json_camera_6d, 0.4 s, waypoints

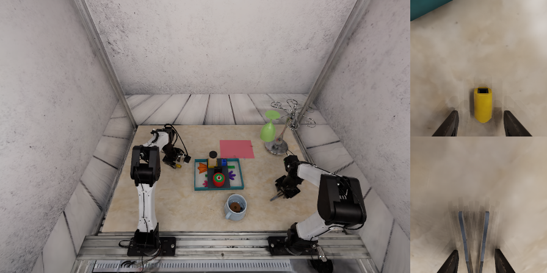R 405 299 904, 0 67 74, 49 64 -59, 40. L -172 161 1018, 19 70 69, -35 71 -62, 46. Camera 886, 0 -67 -74
{"right": {"position": [0.405, 0.299, 0.904], "rotation": [0.872, -0.363, 0.328, 0.489, 0.644, -0.588], "gripper": 0.040}, "left": {"position": [-0.172, 0.161, 1.018], "rotation": [0.918, 0.122, -0.377, -0.347, 0.707, -0.616], "gripper": 0.046}}

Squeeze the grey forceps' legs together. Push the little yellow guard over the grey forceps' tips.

{"right": {"position": [0.405, 0.298, 0.907], "rotation": [0.873, -0.360, 0.330, 0.488, 0.646, -0.586], "gripper": 0.035}, "left": {"position": [-0.166, 0.168, 1.020], "rotation": [0.917, 0.110, -0.383, -0.344, 0.704, -0.622], "gripper": 0.041}}
